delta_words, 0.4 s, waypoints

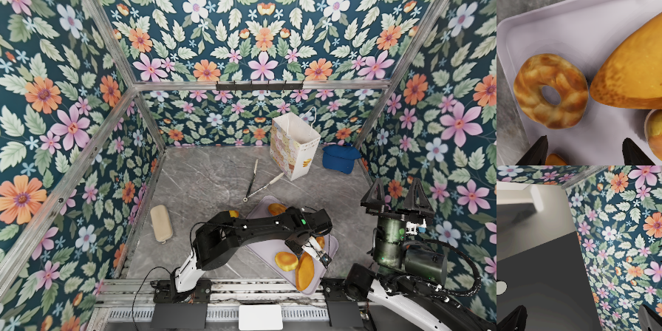R 367 425 287, 20 -52 83, -27 79 56, 94. L 204 798 265, 27 96 9, -72 27 -64, 65. Camera 881, -1 77 63, 100 1 0

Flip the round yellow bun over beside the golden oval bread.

R right 0 tipaway 0 open 1 L left 71 up 12 near 29 tipnear 21 ccw 13 open 20
